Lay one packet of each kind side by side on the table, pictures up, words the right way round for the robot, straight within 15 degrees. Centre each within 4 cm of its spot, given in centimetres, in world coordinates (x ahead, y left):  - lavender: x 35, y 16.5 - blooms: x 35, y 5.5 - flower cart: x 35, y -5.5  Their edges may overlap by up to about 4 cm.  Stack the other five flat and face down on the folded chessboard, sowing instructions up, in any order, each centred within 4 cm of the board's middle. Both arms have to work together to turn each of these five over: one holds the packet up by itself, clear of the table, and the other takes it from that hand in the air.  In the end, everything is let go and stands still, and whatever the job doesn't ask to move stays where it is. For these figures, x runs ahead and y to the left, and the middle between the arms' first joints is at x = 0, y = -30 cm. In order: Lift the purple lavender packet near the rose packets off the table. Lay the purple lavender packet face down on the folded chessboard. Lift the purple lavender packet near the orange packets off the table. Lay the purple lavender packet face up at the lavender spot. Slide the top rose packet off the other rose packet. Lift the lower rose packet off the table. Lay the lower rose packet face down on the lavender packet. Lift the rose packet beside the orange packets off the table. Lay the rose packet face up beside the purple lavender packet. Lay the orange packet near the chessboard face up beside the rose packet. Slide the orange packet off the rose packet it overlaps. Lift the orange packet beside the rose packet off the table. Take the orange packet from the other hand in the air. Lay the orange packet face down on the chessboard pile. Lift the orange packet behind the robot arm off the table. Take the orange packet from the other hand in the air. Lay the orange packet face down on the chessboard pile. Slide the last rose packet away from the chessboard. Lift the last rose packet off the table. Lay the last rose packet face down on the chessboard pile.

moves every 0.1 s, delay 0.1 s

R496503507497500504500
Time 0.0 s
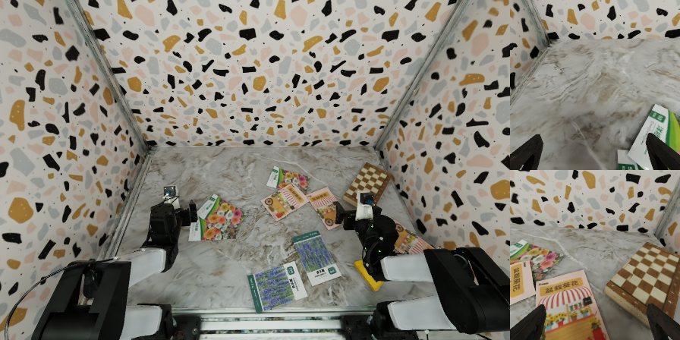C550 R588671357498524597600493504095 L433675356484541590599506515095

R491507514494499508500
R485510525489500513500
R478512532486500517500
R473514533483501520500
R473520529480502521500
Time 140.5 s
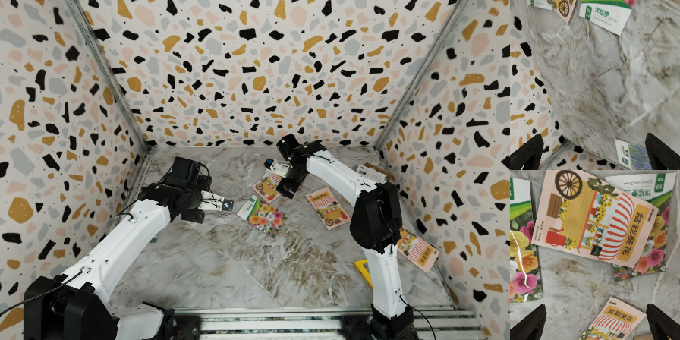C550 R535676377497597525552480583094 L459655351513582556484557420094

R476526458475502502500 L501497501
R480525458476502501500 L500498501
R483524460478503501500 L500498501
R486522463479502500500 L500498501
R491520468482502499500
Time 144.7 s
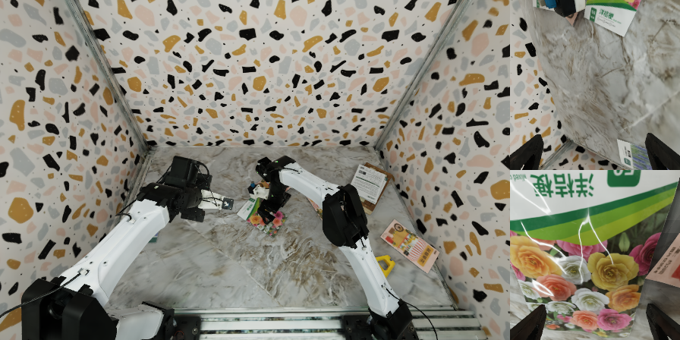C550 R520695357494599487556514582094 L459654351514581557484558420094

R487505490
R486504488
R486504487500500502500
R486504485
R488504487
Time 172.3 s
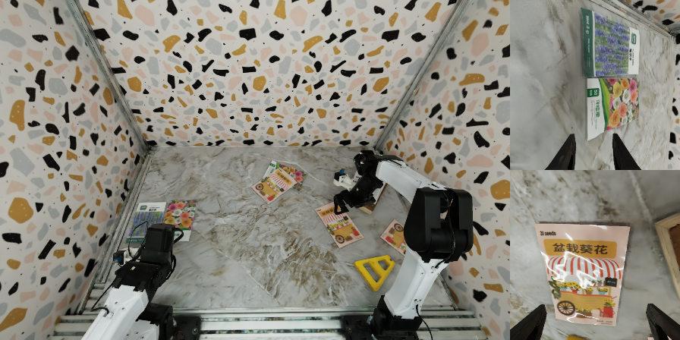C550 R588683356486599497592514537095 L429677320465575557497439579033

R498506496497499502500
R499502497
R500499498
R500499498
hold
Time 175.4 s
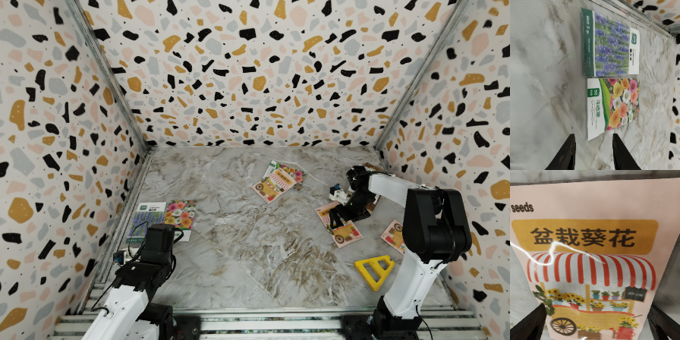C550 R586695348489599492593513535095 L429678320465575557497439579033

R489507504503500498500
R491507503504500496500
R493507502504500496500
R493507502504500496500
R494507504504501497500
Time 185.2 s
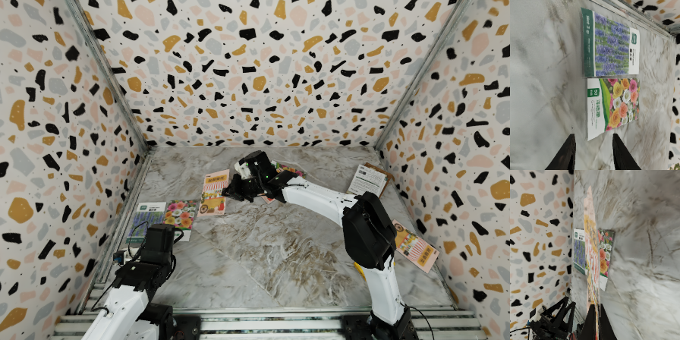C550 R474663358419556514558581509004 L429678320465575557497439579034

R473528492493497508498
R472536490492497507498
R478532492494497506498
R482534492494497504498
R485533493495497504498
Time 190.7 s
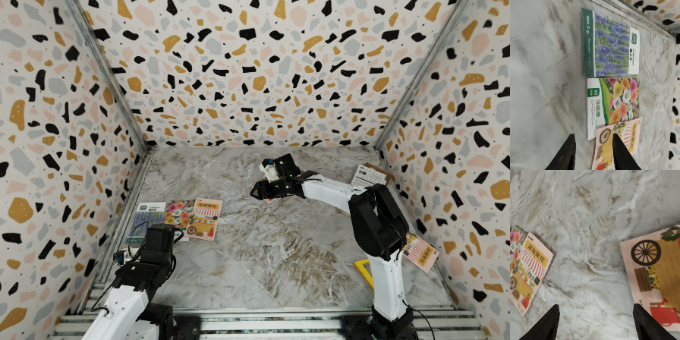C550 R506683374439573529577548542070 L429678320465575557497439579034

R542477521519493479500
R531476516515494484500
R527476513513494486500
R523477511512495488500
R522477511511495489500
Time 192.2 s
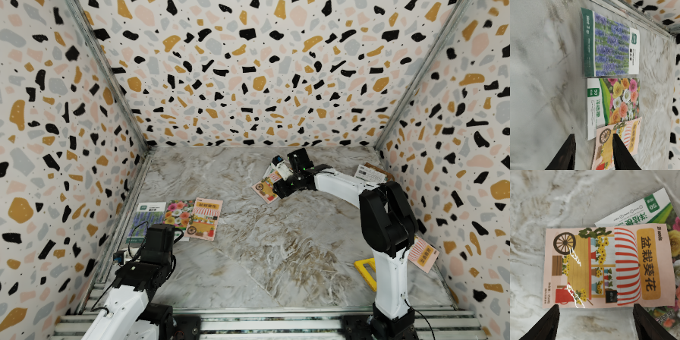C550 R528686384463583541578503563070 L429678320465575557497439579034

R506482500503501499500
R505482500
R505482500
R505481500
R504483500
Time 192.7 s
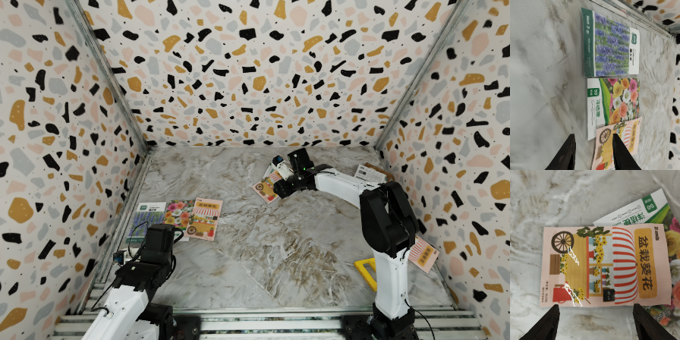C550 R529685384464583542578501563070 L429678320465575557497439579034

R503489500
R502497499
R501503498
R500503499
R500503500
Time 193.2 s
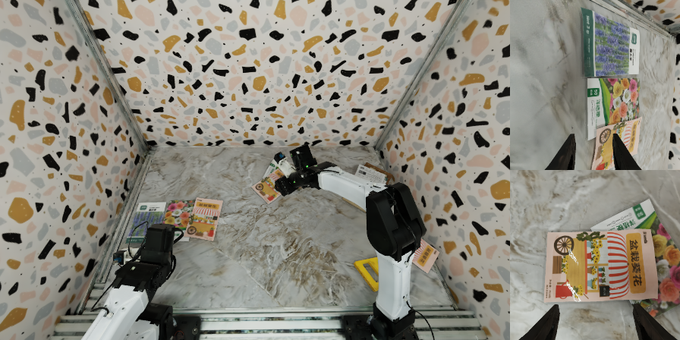C550 R530681384464582544578500562070 L429678320465575557497439579034

R500502500
R499502500
R500502500
R500502500
R499502500
R500502500
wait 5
R493501511
R486501521502499501500
R478501533503499501500
R474502537504499501500
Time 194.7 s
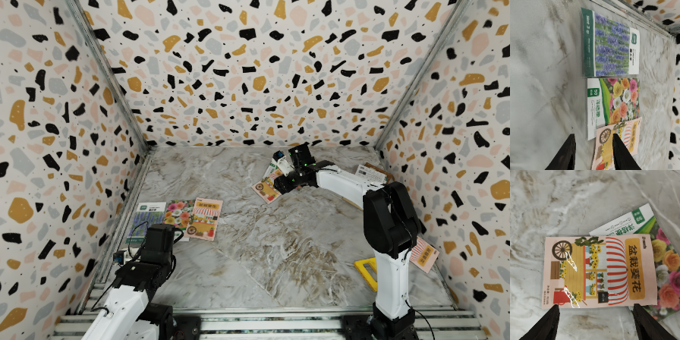C550 R528681387464582545578500562070 L429678320465575557497439579034

R476503533503499500500
R474506529503498500500
R471509528502498500500
R472511525502498501500
R475516521502498500500
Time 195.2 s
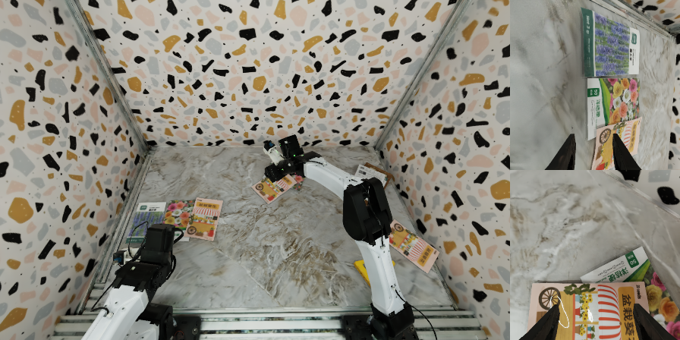C550 R519682403462577551578497563070 L429678320465575557497439579034

R479521516501498500500
R485529510
R490537504
R493537500
R493535500
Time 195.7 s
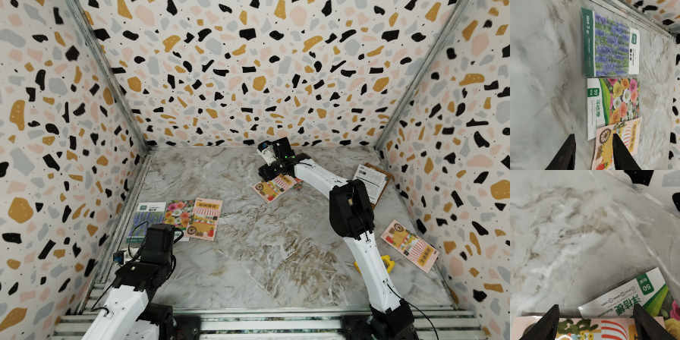C550 R515690408461577551577497564070 L429678320465575557497439579034

R493527500
R493518500
R494510499
R495508498
R499508492
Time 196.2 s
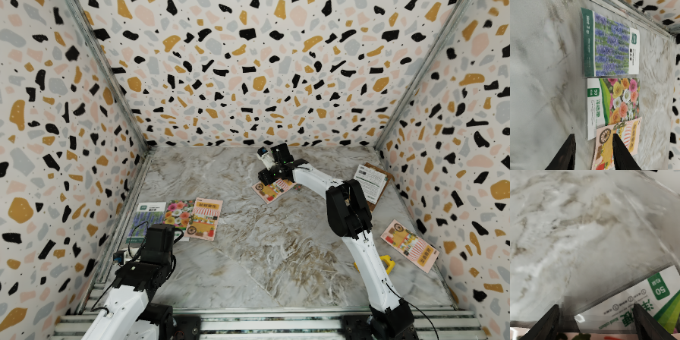C550 R514696408461576552577496564070 L429678320465575557497439579034

R502507488
R508506474
R512507462496500498500
R515507455496500498500
R514506455496500499500
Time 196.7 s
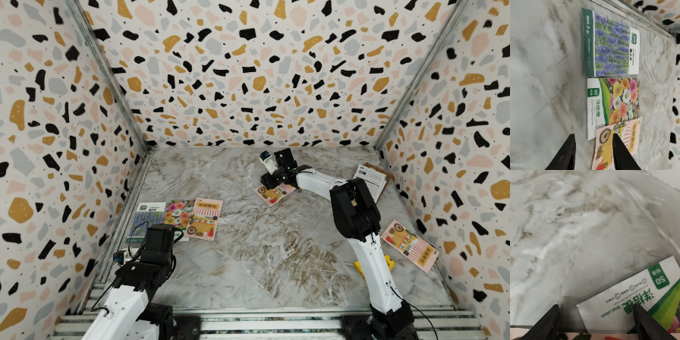C550 R518696402461575554577495564070 L429678320465575557497439579034

R512505456500500496500
R512503456503500493500
R511503456502500494500
R512502458501499495500
R513502460500499497500
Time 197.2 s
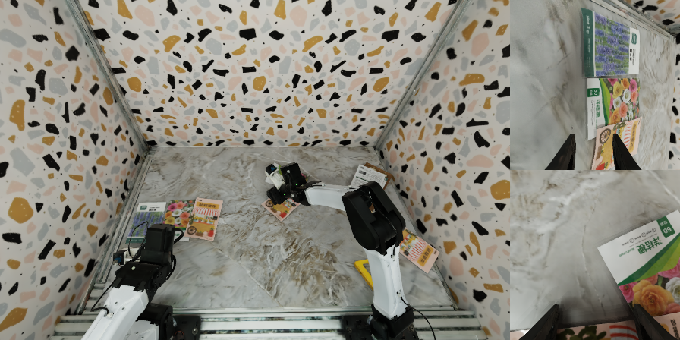C550 R524696385464575555577491563070 L429678320465575557497439579034

R515502460500499497500
R514504459497499501500
R513506459494499505500
R513506459493499507500
R513506457492499507500
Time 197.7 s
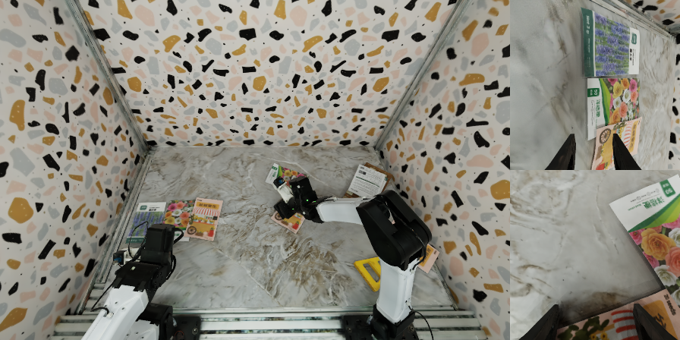C550 R530696370463575555577492563070 L429678320465575557497439579034

R513505455493498504500
R514505455494499503500
R510504465495499502500
R505502475495499501500
R498490491496500501500
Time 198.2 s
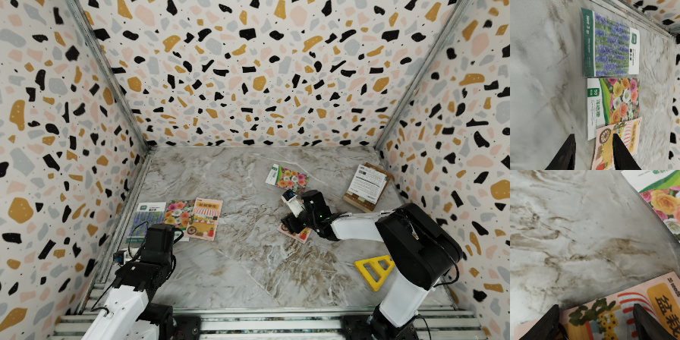C550 R536696356459575553577497564070 L429678320465575557497439579034

R494478500496500500500
R495470502493506504525
R494464504491511507525
R497469500488516509513
R500478496485518509500
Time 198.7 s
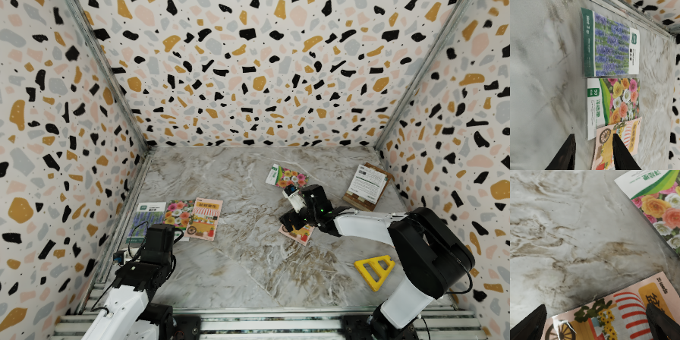C550 R536689356460577551581503559094 L429678320465575557497439579034

R503486493483520508500
R504488491483521508500
R504487492484522508500
R504485493485522507500
R504485494486522507500
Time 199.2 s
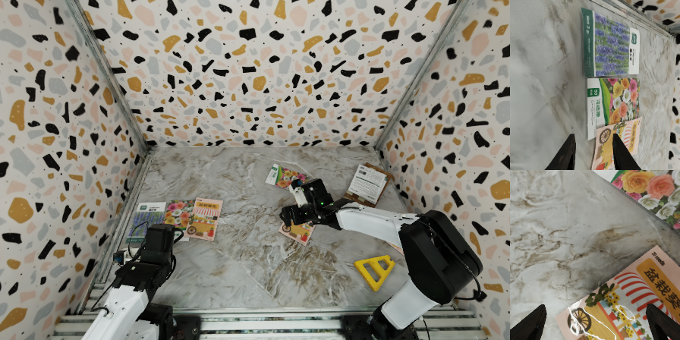C550 R537686354465583543591520535094 L429678320465575557497439579034

R504485493486523506500
R505487492486523506500
R505487492486523505500
R506488491486523504500
R506488491487524504500
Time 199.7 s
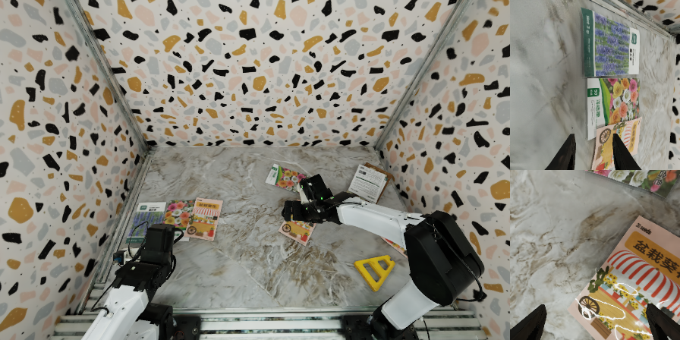C550 R539684351470588536595530505094 L429678320465575557497439579034

R507489490487524503500
R507490489487524502500
R507490489487524501500
R508491489487524501500
R508494487487524500500
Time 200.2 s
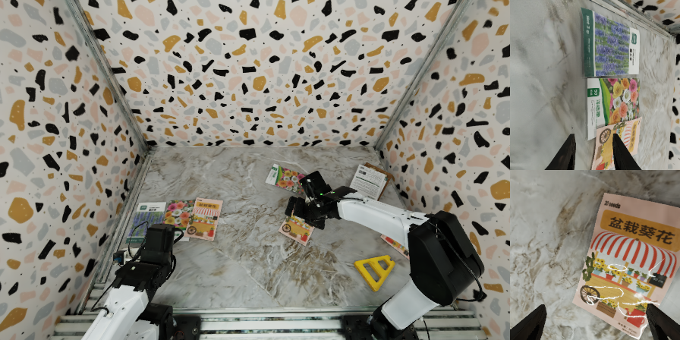C550 R541682349476592530592531476094 L429678320465575557497439579034

R509496486487524499500
R510498486487525498500
R510500486486525498500
R509503486487523497500
R509507486488520496500
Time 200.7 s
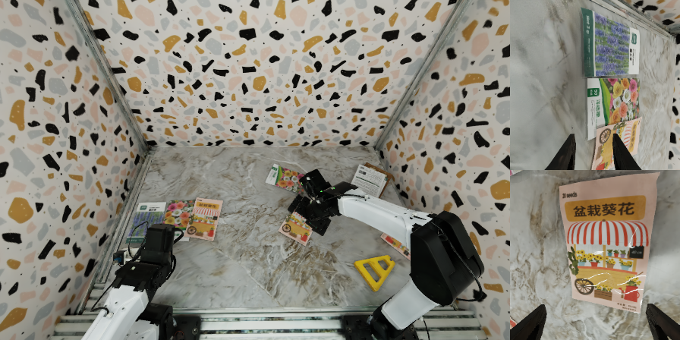C550 R544681345483596521579526444094 L429678320465575557497439579034

R509508487489518495500
R507505491492512496500
R505504493493509496500
R504505494494507496500
R504506495494507496500
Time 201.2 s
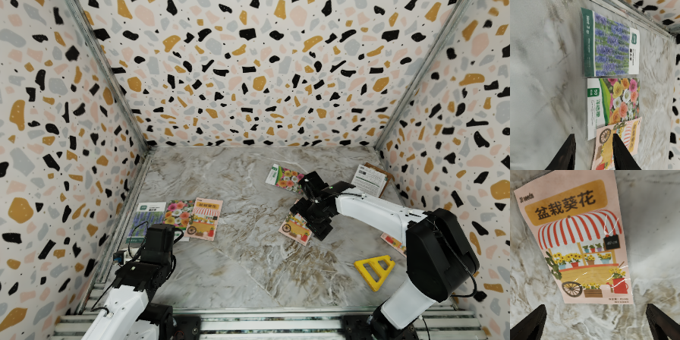C550 R546684342488598514568519430094 L429678320465575557497439579034

R505507494494507495500
R504504495496505496500
R503502497497503496500
R502500497498502497500
R502500497498501497500
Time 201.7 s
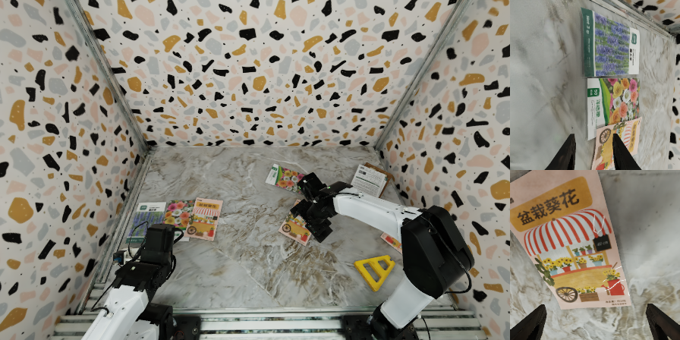C550 R547686341490599511563515424094 L429678320465575557497439579034

R502500497498500497500
R502500497498500497500
R501500498499500497500
hold
hold
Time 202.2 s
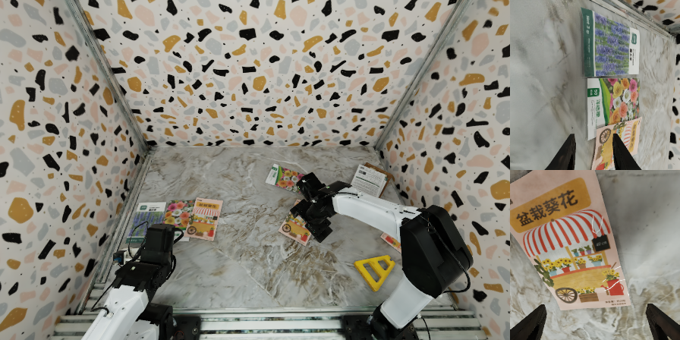C550 R547686341491599511563514424094 L429678320465575557497439579034

hold
hold
hold
hold
R503500506500494500500
R506501512500487500500
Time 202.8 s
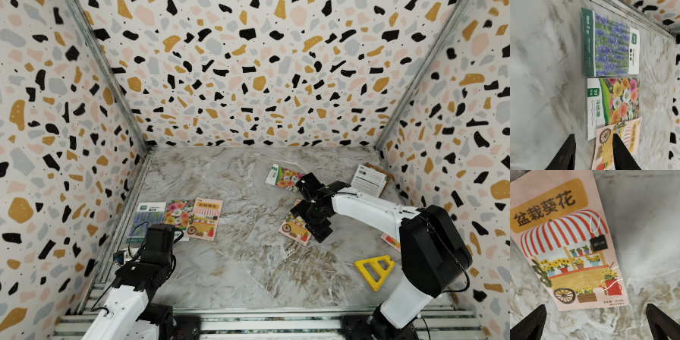C550 R547686341493599510564513424094 L429678320465575557497439579034

R509501516500482501500
R511501517500479501500
R510501515499476501500
R508501514499475502500
R504504509499480502500
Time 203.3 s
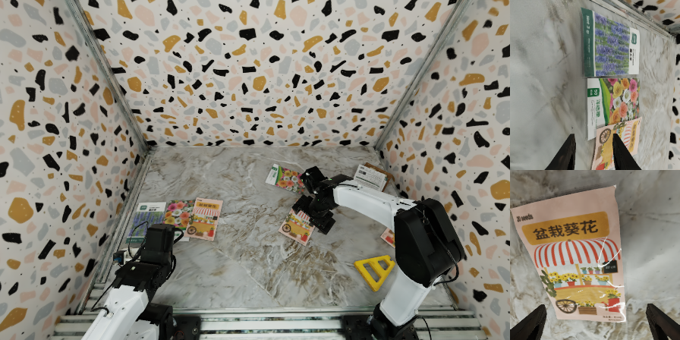C550 R551686347492599509577512437094 L429678320465575557497439579034

R501507502499487502500
R498512498499492502500
R498516498499495502500
R499523497499496502500
R499528496498497502500
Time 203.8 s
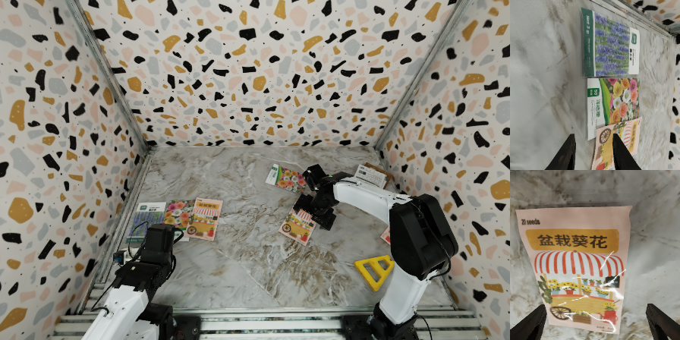C550 R552689349492599508584511446094 L429678320465575557497439579034

R499525496499498502500
R498520498500498503500
R498512499501498503500
R498508500500498503500
R498506498500498503500
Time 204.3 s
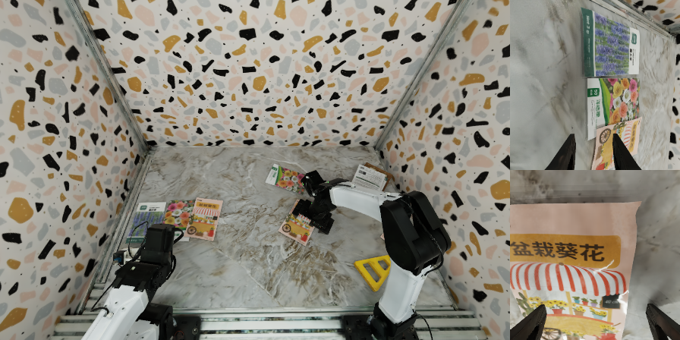C550 R552696349492599507584511447094 L429678320465575557497439579034

R499506497499498503500
R497506498499498502500
R496506498499498502500
R492505501499498502500
R489505504
R489505504
R487505506
R486505506
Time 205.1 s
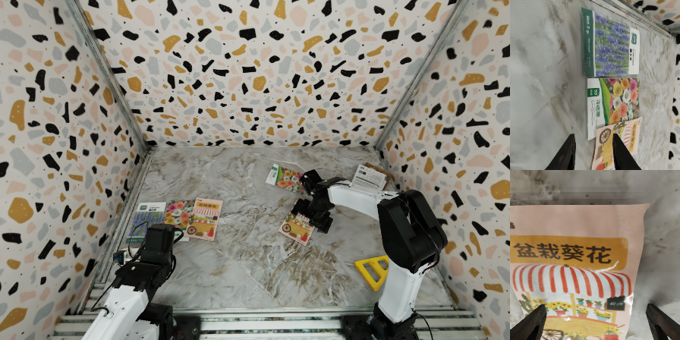C550 R551696349492600506584510447094 L429678320465575557497439579034

R485505507
R485505507500500501500
R485506507499500501500
R488506505498500500500
R491506503498500499500
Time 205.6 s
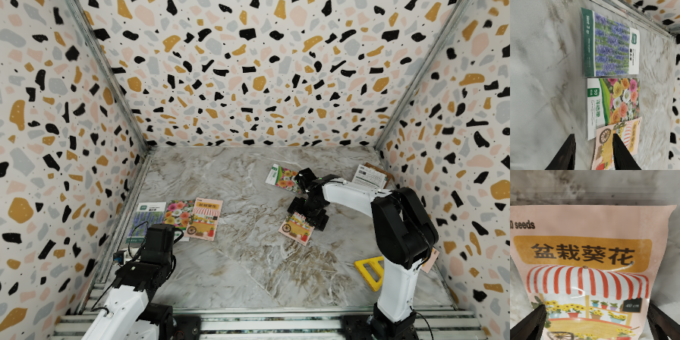C550 R548696351494600505585508448094 L429678320465575557497439579034

R494506501497501498500
R495506500497501498500
R496506500497501498500
R498506497497501497500
R499506496497501496500
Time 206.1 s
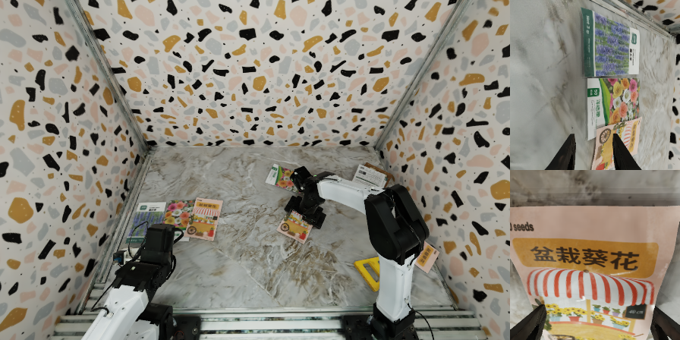C550 R547696353496600503585505448094 L429678320465575557497439579034

R500506496497500496500
R500506497497500497500
R501506497497501498500
R502506496497501498500
R502506496498501498500
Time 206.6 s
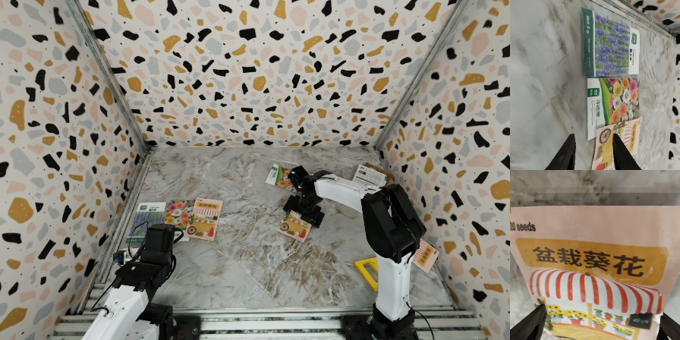C550 R546697353498600502586503448095 L429678320465575557497439579034

R502506496
R502506496
R502506496
R502506496
R502506496
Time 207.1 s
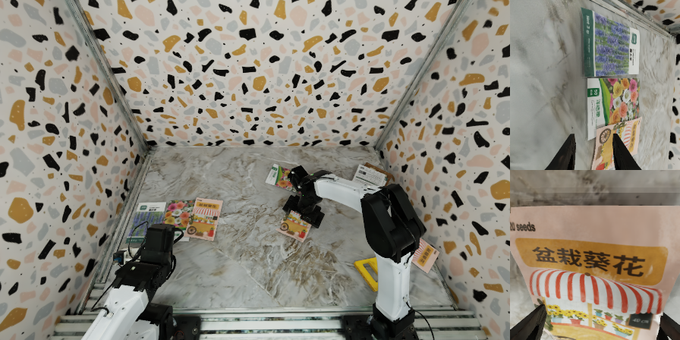C550 R546697353498600502585503448095 L429678320465575557497439579034

R503506496
R503506496
R503506496
R503506496
R502506496 L503497504500504503516
R503506496 L506494508500508505516
R500504499498500498491 L511490514500515510508
R498503502498500499491 L513487520501519513500
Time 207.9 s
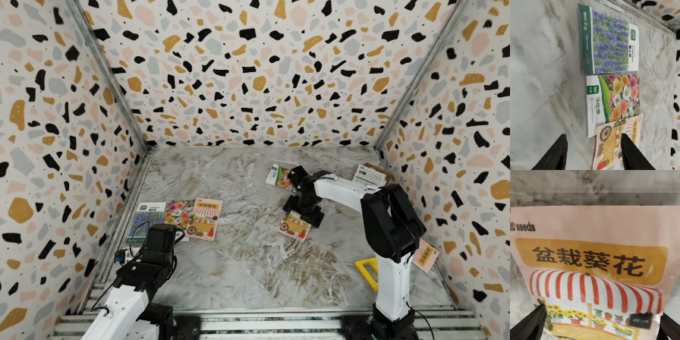C550 R546697353498600502585503448095 L430678320466575557500439579049

R498504502498499499482 L516484524503521516500
R498505499498499499482 L517482525504522517500
R500505497498499499482 L518481525505522518500
R501506495498499498482 L518481525505522519500
R501505494497499498482 L520481524506522519500
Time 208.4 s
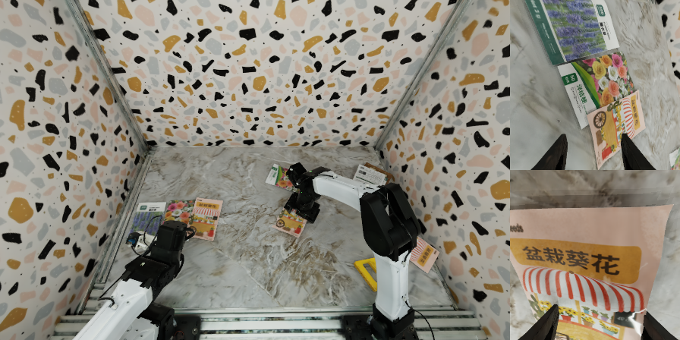C550 R544695356498600503585504447068 L437676326472570566533443575049

R501504493497499498482 L521481524506521519500
R501503491496499498482 L523480523507521519500
R502502490496499498482 L523481522508521519500
R502499490495499497482 L525480520508520520500
R502497489495499497482 L525481519509520520500
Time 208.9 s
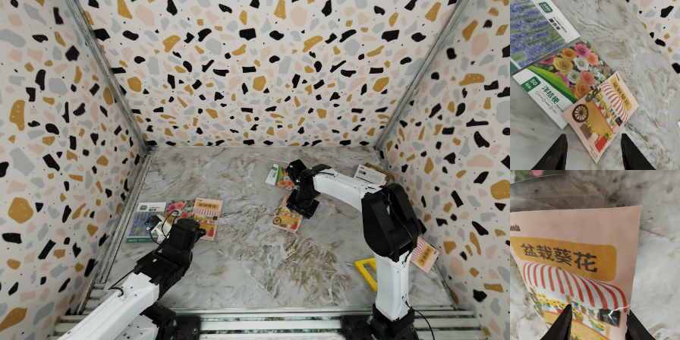C550 R543692357497600505585505447044 L447673332478562575564451559049

R501493490495499497482 L526483516508520520500
R501491490495499497482 L526483515509519520500
R500486490495499497482 L528485512509519520500
R499483490495499497482 L528486511509518521500
R500481490494499497484 L528487509510518521500
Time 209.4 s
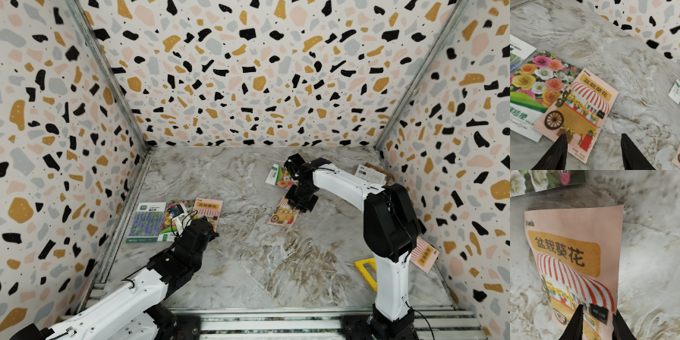C550 R541685359496600506585506447023 L458670336487552584587466535049

R501480490494499496486 L528488507510517521500
R504481488492500496488 L529487505510517521500
R508482485491500495490 L529486504511517520500
R511483483490500494492 L529486502512516520500
R512483482490500493500 L530487500512516520500
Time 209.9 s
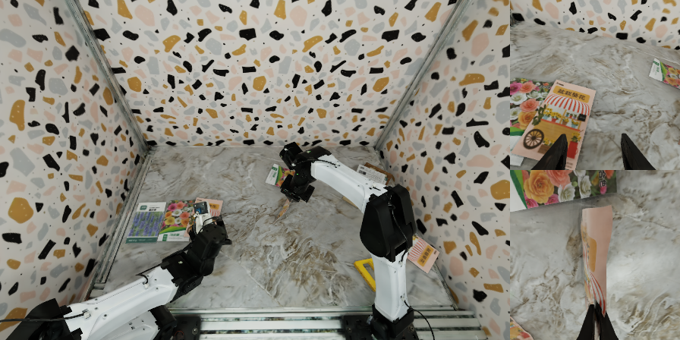C550 R536675362494599509585509449004 L470667337497542590599487509049

R500473485494498500500 L529487498512515520500
R489463488498495507500 L527487498512514518500
R483459492501494510500 L520488499510510515500
R475458495505492516498 L522489497511511515500
R471458494508489520498 L526488494512512517500
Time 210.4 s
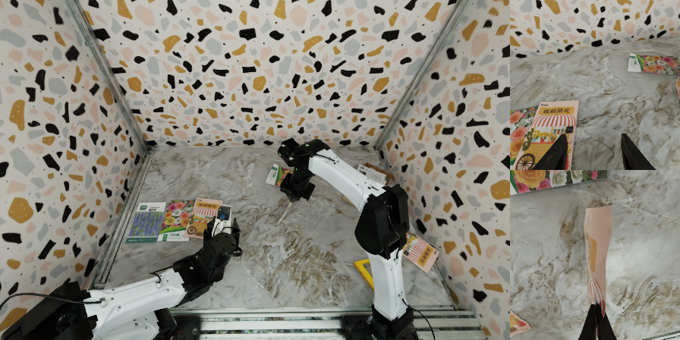C550 R535670359495600502586505450003 L480665336507533594599509489049

R469457492510486524498 L530488491513514518500
R467451493513485527498 L531488489514514519500
R465446495515484528498 L529487488515513519500
R466448496516484527498 L528487488515512518500
R472456497514487522498 L519488492513508513500
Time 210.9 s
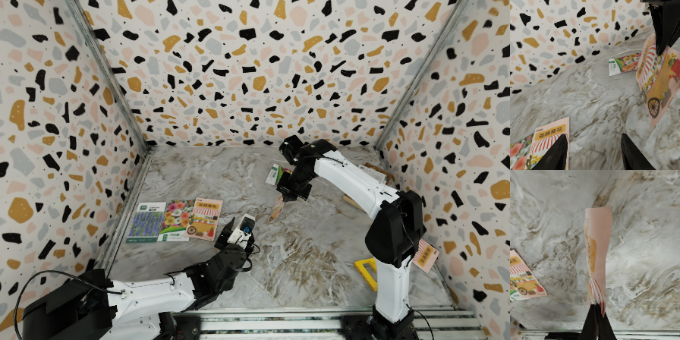C550 R526663355475597504589525461003 L492663331520524595590535473049

R478460498512489519498 L515488494512507510500
R482462500511491516498 L513489494511506509500
R485463499511491514498 L514491493510506508500
R488463498510492513498 L513492494508505507500
R489464498510493512498 L509493496507504505500
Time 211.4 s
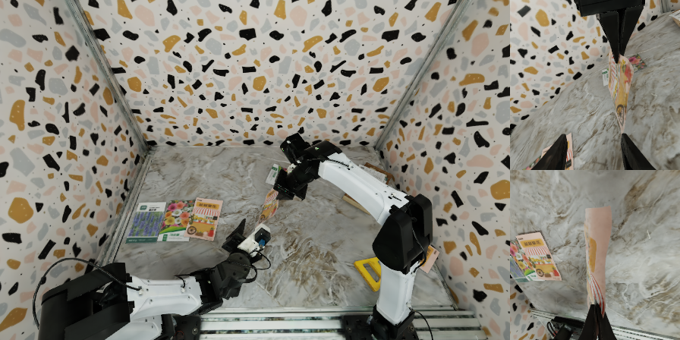C550 R521659354462592507588538470003 L499660329526517595580551469049

R491466499509494511498 L508493497506503504500
R493468499509495509498 L509494497506503504500
R494470499508496509498 L510495497506504504500
R495470499508496508498 L511494498506504504500
R495470499508496508498 L509493499505503502500
